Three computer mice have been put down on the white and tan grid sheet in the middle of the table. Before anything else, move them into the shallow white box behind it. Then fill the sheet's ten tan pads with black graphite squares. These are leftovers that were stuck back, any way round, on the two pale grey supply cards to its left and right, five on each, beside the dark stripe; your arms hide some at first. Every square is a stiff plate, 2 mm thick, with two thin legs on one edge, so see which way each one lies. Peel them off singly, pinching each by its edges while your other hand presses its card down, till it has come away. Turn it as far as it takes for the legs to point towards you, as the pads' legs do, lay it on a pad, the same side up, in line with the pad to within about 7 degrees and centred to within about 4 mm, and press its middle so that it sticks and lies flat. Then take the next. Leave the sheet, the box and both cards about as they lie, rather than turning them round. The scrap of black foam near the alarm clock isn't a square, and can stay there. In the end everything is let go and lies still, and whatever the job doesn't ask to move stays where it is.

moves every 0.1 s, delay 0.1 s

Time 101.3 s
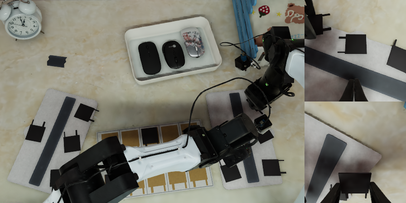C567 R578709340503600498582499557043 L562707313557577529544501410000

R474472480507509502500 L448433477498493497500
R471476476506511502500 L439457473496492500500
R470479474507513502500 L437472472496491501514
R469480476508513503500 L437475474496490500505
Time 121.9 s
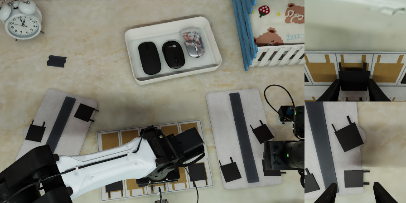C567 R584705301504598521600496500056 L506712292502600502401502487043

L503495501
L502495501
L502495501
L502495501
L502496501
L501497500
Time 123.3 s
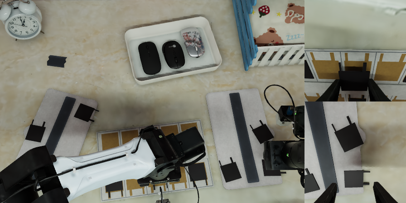C567 R584705301504598521600496500056 L507711292503600502401504487043

L495514497498500505500
L495516497498500505500
L495516497498500505500
L495515497498500505500
L495513497498500504500
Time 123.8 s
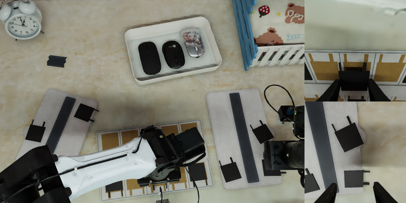C567 R584705301504598521600496500056 L506711292503600502401503487043

L496513497498500504500
L496513497498500504500
L496513497498500504500
L496511497498500504500
L498506498
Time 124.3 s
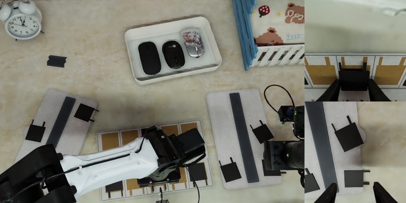C567 R584705301504598521600496500056 L506714292500600500401500487043

L499502499
hold
hold
hold
L500500500500500500514
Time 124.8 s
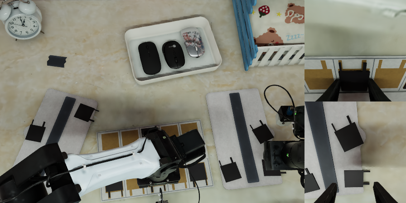C567 R584705301504598521600496500056 L505715292499600500401499487043

L500500500500500500508
hold
hold
hold
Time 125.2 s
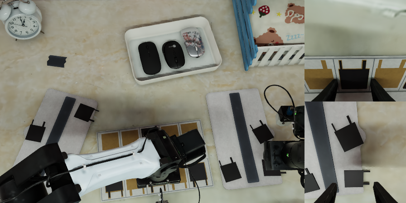C567 R584705301504598521600496500056 L505715292499600500401499487051

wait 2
L503489502502500496500
L506478503504500493500
L507472504505500491500
L508467505506500490500
L506475504504499492500
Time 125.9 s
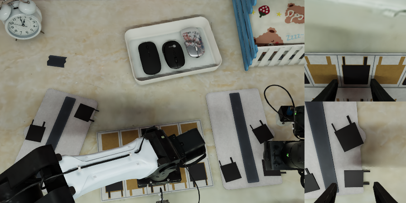C567 R584705301504598521600496500056 L506711292502600502401502487051

L503484502503499495500
L501496500501500499460
L501503500500500501460
L500506500499500502470
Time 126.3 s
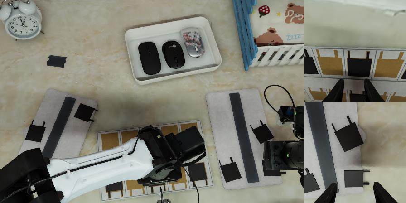C567 R584705301504598521600496500056 L507708292505600503401506487021

L499509500499500503489
L498511499499500503500
L497510499499500503500
L497512499499500503500
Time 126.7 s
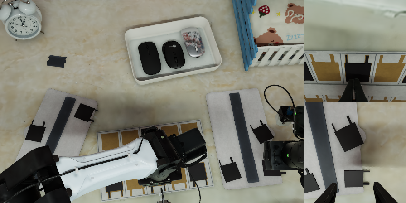C567 R584705301504598521600496500056 L507711292502600501401502487000

L497514499499500503500
L497515500499500503500
L498515500
L499511500
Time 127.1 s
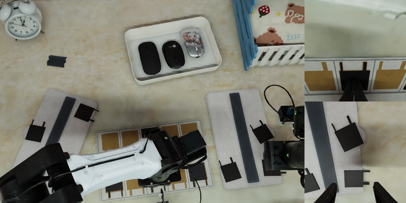C567 R584705301504598521600496500056 L506715291498600499401498487000

L499511500
L499511500
L499511500500500501500
R500502500499501501500 L502497502501500498500
R500504499498501501500 L505483504503500494500
R500508497495501501500 L508470505505500491500
R500512496493501501500 L511458507507500487500
R500515494491501501500 L513456511507495487500
R500515494491501501500 L514461515506490488500
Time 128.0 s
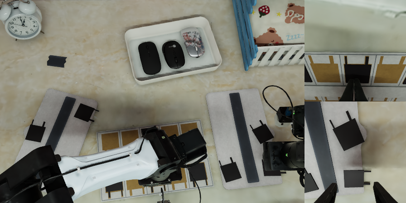C567 R584707300503599516600497500056 L507710292503600502401504487000

R500515493491501501500 L521473528504478488500
R500514493491501501500 L526480539503468487500
R500513494492501501500 L536484554501455483500
R500512494493501501500 L542490563499447480500
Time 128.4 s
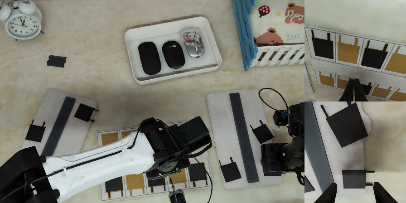C567 R584712298503600506600497501056 L515703301515599509409517463000

R500510495494501500500 L547492566496442476500
R500509495495501500500 L550489566494440473500
R500508495495501500500 L558487557492440471500
R500508495495501501500 L565485548491440469500
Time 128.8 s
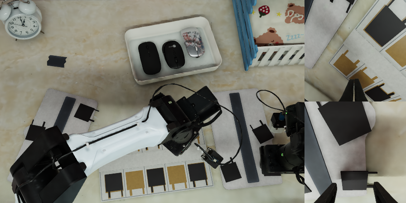C567 R584714297502600502600498501056 L528704319526595517448528419000

R500508495495501501500 L571484537488441467500
R500507496496501501500 L574484531486442465500
R500506496496501500500 L576483527484445464500
R500506497497501500500 L575483526483447464500
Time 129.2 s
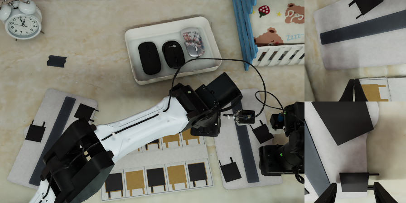C567 R584715296502600499600498501056 L545705328538590524500525403000

R500505497497501500500 L561493524486456469500
R500505497 L547504521488464474500
R500505497 L527511516493476482500
R499505497 L517512514498485487500
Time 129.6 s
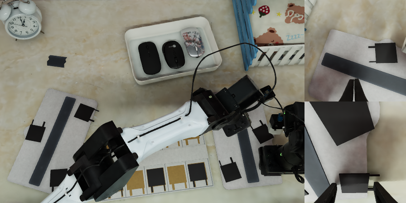C567 R584715296502600498600498501056 L563709331548583528543506410000

R499505497497501501500 L512499513502491490500
R499505496497501501500 L510492512504495492500
R500505496497501501500 L508490511504496494500
R500504497 L507491510504497495500
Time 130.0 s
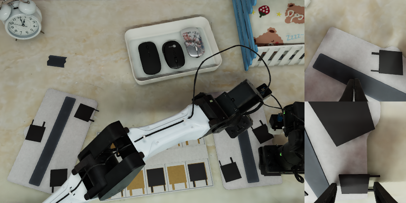C567 R584716296502600498600498501056 L565713332550582529551500414000

R500503497 L506492509504498496500
R500502498 L506492509504498496500
L504493508504499497500
L503495507503499498500
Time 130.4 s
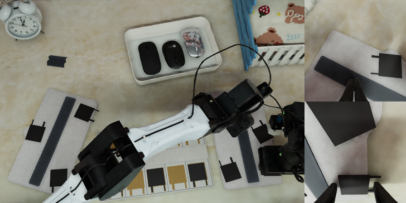C567 R584716295502600496600498500056 L566712333551580531552499415000

L501497505
L500498503
L499499502
hold
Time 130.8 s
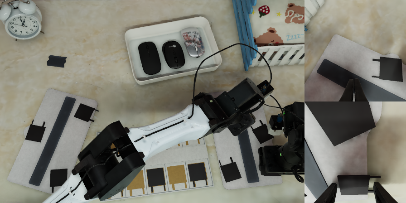C567 R584716295502600496600498500056 L567711334552579533553500415000

hold
L500508500
L500516500
L496525498
L491532495
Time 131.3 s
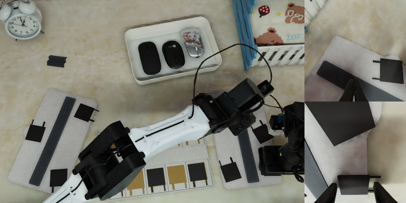C567 R584716295502600496600498500056 L567712334553578533553500415000

L492525494
L495515496
L491516494498500504500
L490516493497500505500
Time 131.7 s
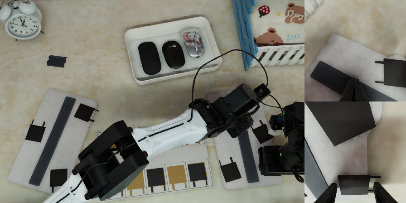C567 R584716295502600496600498500056 L568715335556575535553500415000

R500500499500500500481 L490516493497500505500
R500500499500500500481 L489516494497500505500
R500500499500500499489 L489516494497500505500
R501500499500500499494 L489516493497500506500
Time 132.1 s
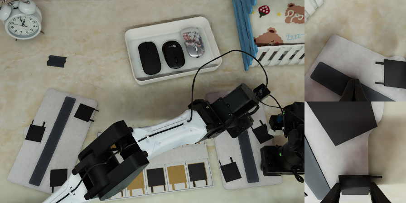C567 R584716295501600496600499500043 L568715335557574536553501415000

R501500499500500499494 L490515493497500506500
R501500499500500499494 L490514494496500506500
R500500499500500499504 L489514495497500506500
L490514494497500506500
R501497502502500499500 L491513494497500506500
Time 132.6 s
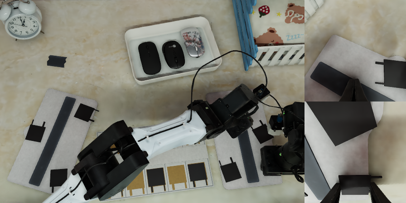C567 R584716295501600496600499500043 L568715335557574536553501415000

R501493504505500499500 L490513494496500506500
R501489507507500499500 L490513495496500506500
R502486510509500499500 L490513494497500506500
R502484512510500499500 L491513493497500506500
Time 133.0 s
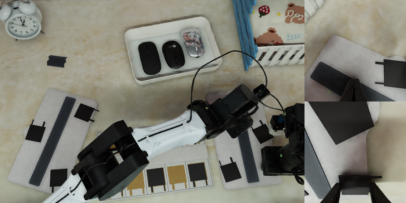C567 R584715296502600501600498499043 L568715335557574536553501415000

R501484511510499499500 L491513493496500506500
R500482509507499499500 L490513495496500506500
R500480506504499499500 L490513495497500506500
R501483504 L497503498498500504500
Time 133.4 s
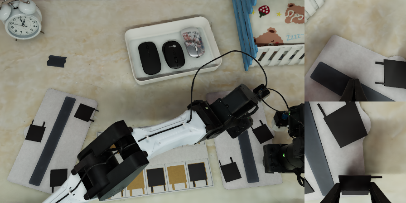C567 R584711298502600508600498499043 L568715335557574536553501415000

R501483507 L503493501499500502500
R501485509503499500500 L503487502
R501485509503499500500 L505480503
R501485509504499500500 L505463502500500499500
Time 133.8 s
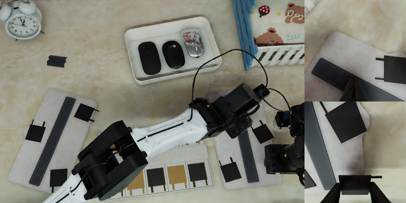C567 R584709297502600506600498499043 L566715334553578534553501415000

R500485510504499500500 L504448502500500499500
R500485510504499500500 L501426500502501497500
R500485510504499500500 L503404501505501493500
R500485510504499500500 L494403496507501491500
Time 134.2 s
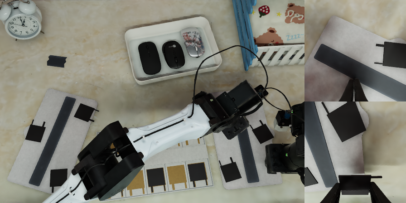C567 R584708297502600506600498499043 L560714330542587527553501415000

R500485510504499500500 L488401492510501489500
R496486512504502500500 L479414487511502488500
R492488514504504500500 L476432484511502489500
R485489516504510501500 L475448482511503489500
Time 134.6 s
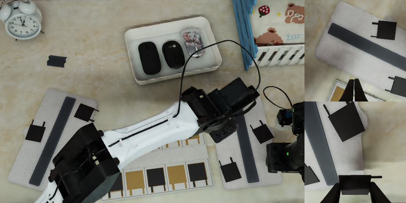C567 R584706297502600506600498497043 L546702322534591524552503415000

R480491518503515502500 L477453482511503489500
R474492521502522503500 L476453485513504488514
R470492523501527503500 L476451489514505487506
R466492526502531503500 L471455495514507488508
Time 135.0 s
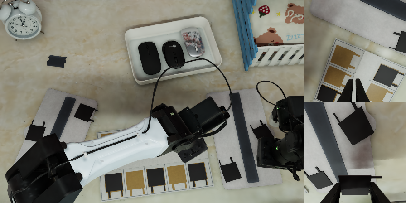C567 R577706299501600505599499485043 L524703310524595521549507413006

R464492527502534503500 L467460502514509489500
R462493527502536503500 L464465506514510491513
R461493528503538503490 L460469510514510493509
R459493529503539503490 L460471509514512494513
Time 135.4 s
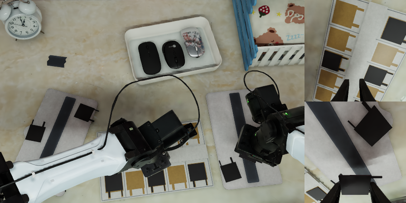C567 R565706304501600501590500457044 L502702302518596520542511410017

R458493529503540503504 L458473508513513495508
R457494529502541503500 L456476508513513496512
R456494528501542503500 L455478507512514497509
R454495527501542503490 L454481507512515498513
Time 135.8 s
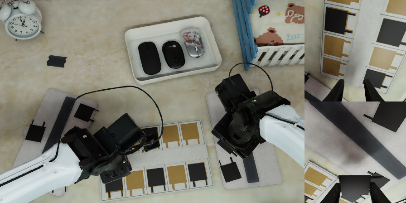C567 R551705311499600500569501428044 L478703298511597520532515407033

R453495526500543503490 L453484507512515499509
R455498522499541503504 L454487507511516499512
R458500520498540503500 L455489508511516499508
R468509514498532502500 L465490510511516499509
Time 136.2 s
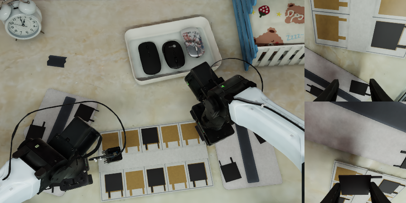C567 R535706320497600501532502405044 L452705293503598518522516404051

R476516509498524502500 L474490513512516498505
R485518505498515501500 L487489517512515496505
R489516505500508501500 L494488521513512495500
R491510505501504501500 L505485525514510494500
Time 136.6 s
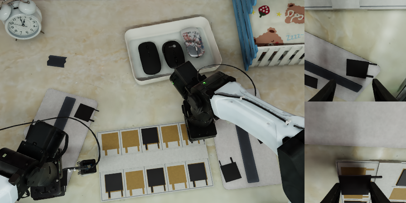C567 R531710321498600499514499401043 L440708289500599514513514402058

R493505504 L511483527515507493500
R495504502 L515482529515505492500
R496504500 L515481530515503492500
R496504500 L515481530515502492500
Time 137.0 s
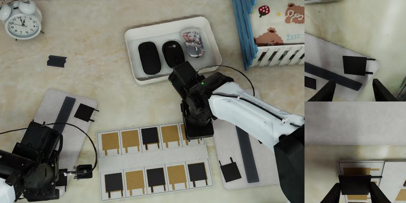C567 R530711323496600500510501401043 L439708288500599513507513401058

R496504499 L515481530515501492500
R497503500 L514482529514501492500
R497501501 L512484526513500493500
R498499502 L508487522510500495500
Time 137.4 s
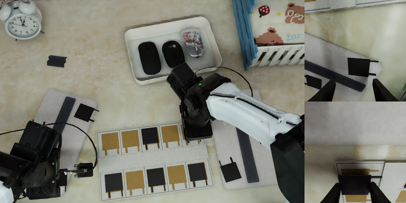C567 R530713322497600499511499401043 L441706291504598519507518402058

R498498502 L505493514506500497500
R498498502 L502497507503500499500
R498498502 L501500502
R499498502
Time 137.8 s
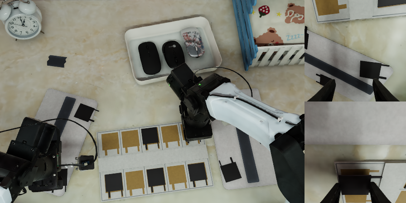C567 R529713322497600499511499401043 L442704296507596526507525404058

R499498502
L499501499
L499501499
L499501499
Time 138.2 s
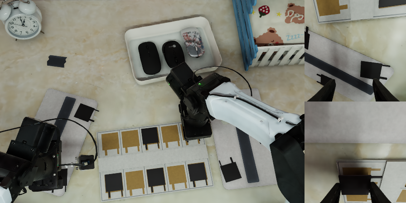C567 R529712323497600500511500401044 L442704296508596526507526404058

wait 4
R500502500
R500505499498500499500
R501508498497500498500
R501510498497500498500
R502509496497500498500
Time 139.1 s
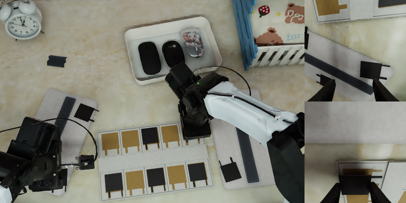C567 R529714323498600498511498401044 L442704296507596526507525403058

R502507496497500498500
R502504497
R501503498
R501501498
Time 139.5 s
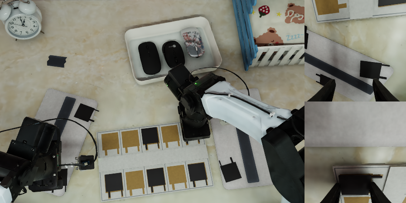C567 R529716322499600497511497401044 L442704296507596525507525403058

R501500497
R502501497
R502501497499500500490
R502501497
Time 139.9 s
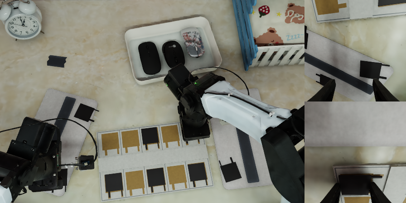C567 R529716322499600497511497401044 L442704296507596525507525403058

R501501497499500500504
R502501497
R502501498
R502501498499500499490
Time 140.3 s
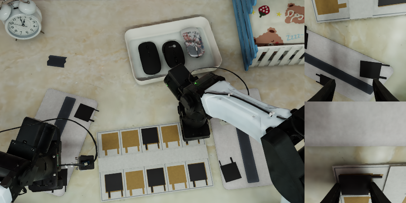C567 R529716322499600496511497401044 L442704296507596525507525403058

R502501498
R502501498500500500504
hold
hold
